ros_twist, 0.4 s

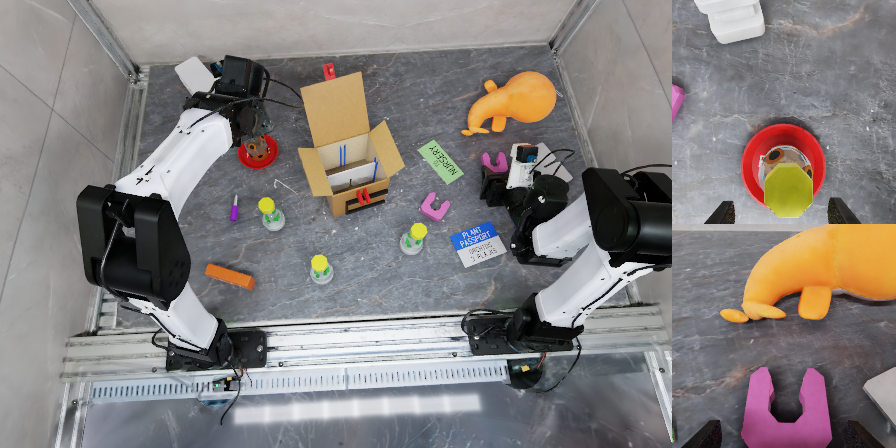R 366 -335 36, 92 1 -40, 2 -100 0, 70. L 452 234 137, 52 16 -84, 34 -94 3, 49. Camera -21 53 804, 34 0 -94, -5 -100 -2

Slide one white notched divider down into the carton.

right_twist: {linear: {x: -0.010, y: -0.028, z: 0.041}, angular: {x: -0.13, y: 0.50, z: 0.16}}
right_gripper: {position: 0.094}
left_twist: {linear: {x: -0.001, y: 0.002, z: 0.001}, angular: {x: 0.00, y: 0.01, z: 0.00}}
left_gripper: {position: 0.050}
